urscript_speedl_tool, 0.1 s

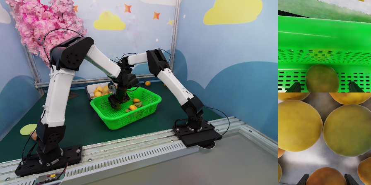R -105 386 879, -13 98 15, 89 5 46, 45. L -135 387 691, -28 83 48, 77 -10 63, 67. Camera 432, 0 40 91, 100 0 0

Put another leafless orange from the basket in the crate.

speedl(in_tool([-0.001, 0.001, 0.026, 0.01, 0.03, 0.00]), a=5) # right
rq_move(146) # right
speedl(in_tool([0.000, 0.000, 0.011, 0.02, 0.02, 0.01]), a=5) # left
rq_move(74) # left
